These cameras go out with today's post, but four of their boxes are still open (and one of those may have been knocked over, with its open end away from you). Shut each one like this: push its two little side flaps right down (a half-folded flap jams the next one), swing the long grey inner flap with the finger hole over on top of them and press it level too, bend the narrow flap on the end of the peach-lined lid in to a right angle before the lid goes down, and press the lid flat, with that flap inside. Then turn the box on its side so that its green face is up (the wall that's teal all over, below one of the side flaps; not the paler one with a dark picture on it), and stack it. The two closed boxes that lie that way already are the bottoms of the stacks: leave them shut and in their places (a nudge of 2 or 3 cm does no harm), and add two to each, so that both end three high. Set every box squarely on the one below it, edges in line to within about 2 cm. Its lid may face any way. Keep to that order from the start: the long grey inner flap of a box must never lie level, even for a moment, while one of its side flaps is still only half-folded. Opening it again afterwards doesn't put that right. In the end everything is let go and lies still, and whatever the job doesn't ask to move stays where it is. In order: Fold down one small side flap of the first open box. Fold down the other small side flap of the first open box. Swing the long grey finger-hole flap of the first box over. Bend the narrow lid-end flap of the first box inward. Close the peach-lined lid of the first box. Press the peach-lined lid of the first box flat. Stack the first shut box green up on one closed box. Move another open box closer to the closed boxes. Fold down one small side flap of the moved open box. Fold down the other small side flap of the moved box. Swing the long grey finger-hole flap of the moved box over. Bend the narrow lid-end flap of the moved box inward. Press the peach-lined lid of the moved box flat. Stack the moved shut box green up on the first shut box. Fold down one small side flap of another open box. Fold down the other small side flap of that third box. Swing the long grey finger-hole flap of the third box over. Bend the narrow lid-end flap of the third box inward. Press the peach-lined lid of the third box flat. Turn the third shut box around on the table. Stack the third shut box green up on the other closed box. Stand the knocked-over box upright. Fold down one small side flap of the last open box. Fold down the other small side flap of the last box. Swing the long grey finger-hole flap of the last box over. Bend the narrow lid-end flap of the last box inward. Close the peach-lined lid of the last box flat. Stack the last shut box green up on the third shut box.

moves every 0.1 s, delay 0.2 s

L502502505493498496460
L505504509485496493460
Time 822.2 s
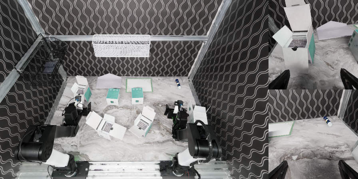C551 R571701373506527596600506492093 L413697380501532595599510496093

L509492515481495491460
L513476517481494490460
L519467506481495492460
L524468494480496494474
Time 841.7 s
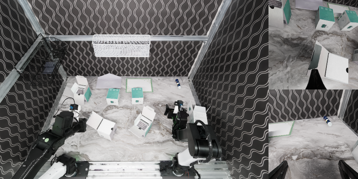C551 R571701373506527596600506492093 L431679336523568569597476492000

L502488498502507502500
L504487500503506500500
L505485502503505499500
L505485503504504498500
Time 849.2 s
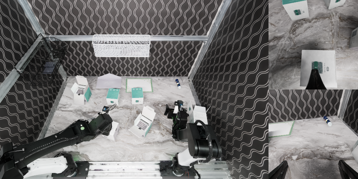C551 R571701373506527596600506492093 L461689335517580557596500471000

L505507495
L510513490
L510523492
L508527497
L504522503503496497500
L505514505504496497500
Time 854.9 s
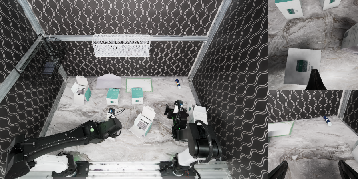C551 R571701373506527596600506492093 L470689332514580558597500476000

hold
L495507495489505504540
L491514489478511509540
L488510488468513508540
L492500487463515504540
L494491489463514498540
L494489489463513495528
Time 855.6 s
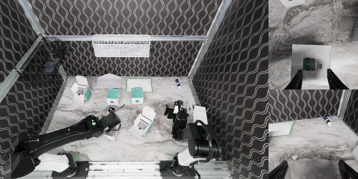C551 R571701373506527596600506492093 L465694333508591542596504473055

L494490489465512493512
L495490490468510492505
L498490493475507491500
L500490496480505491500
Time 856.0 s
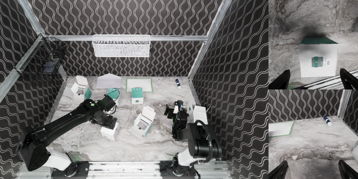C551 R571701373506527596600506492093 L460692336510599511595494469092

L506496497489503492500
L512501497495502493500
L513504493497502495500
L511506491497502496500
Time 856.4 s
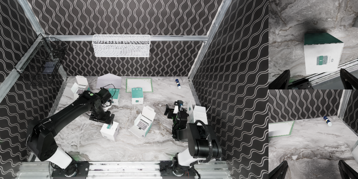C551 R571701373506527596600506492093 L458692338514599495594486470092

L508504490496502497500
L509501491496502497500
L509499492497501496500
L509499493497501496500
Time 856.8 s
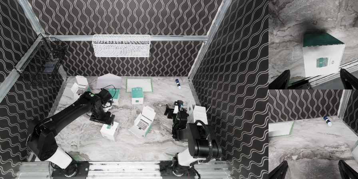C551 R571701373506527596600506492093 L458694337514599495594485470092

L509498493497501496500
L509498492497501496500
L507498493497501497500
L505499495498501498500
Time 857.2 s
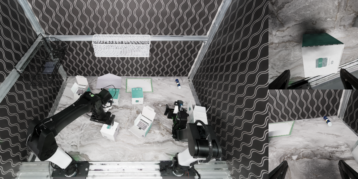C551 R571701373506527596600506492093 L459694337515599494594484469092

L502499497
L501499498
hold
hold
